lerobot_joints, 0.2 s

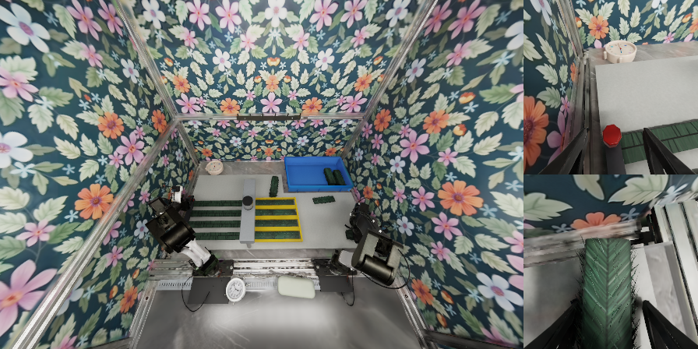R joints -31 72 32 -37 28 65, 137 -485 39, -10 -52 -85, -99 17 2, 64. L joints 48 96 46 12 52 31, 357 509 109, 89 -17 -43, -17 -98 2, 58. Camera -119 63 898, 63 0 -77, -1 -100 0
{"right_j1.pos": -30.8, "right_j2.pos": 71.9, "right_j3.pos": 31.8, "right_j4.pos": -36.9, "right_j5.pos": 27.9, "right_j6.pos": 65.3, "right_grip.pos": 69, "left_j1.pos": 48.2, "left_j2.pos": 96.5, "left_j3.pos": 45.6, "left_j4.pos": 12.2, "left_j5.pos": 51.9, "left_j6.pos": 30.7, "left_grip.pos": 63}

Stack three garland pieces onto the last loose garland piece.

{"right_j1.pos": -30.1, "right_j2.pos": 73.2, "right_j3.pos": 30.3, "right_j4.pos": -33.8, "right_j5.pos": 27.8, "right_j6.pos": 65.8, "right_grip.pos": 70, "left_j1.pos": 48.2, "left_j2.pos": 96.5, "left_j3.pos": 45.6, "left_j4.pos": 12.2, "left_j5.pos": 51.9, "left_j6.pos": 30.7, "left_grip.pos": 63}
